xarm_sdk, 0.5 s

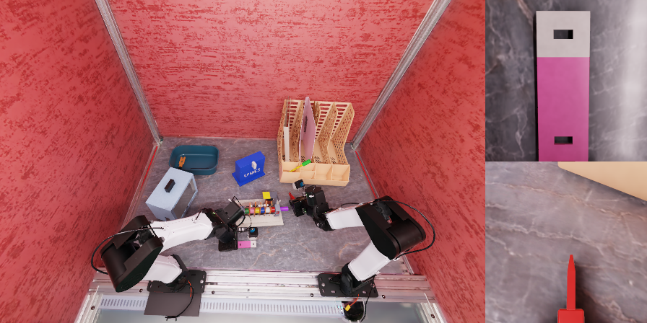R 338 -164 17, 67 28 -69, 38 -92 0, 31. L 136 105 28, 1 -33 -95, -100 -7 1, 36. Camera -135 86 872, 63 0 -77, 2 -100 2
right.set_servo_cartesian([337.8, -163.7, 16.6, 179.9, -46.7, 22.6])
right.set_gripper_position(300)
left.set_servo_cartesian([135.7, 105.5, 27.9, 179.2, -19.0, -85.6])
left.set_gripper_position(343)

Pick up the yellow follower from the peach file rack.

right.set_servo_cartesian([324.5, -172.6, 58.8, 182.8, -49.2, 14.4])
right.set_gripper_position(304)
left.set_servo_cartesian([135.6, 117.4, 65.3, 179.4, -19.2, -85.7])
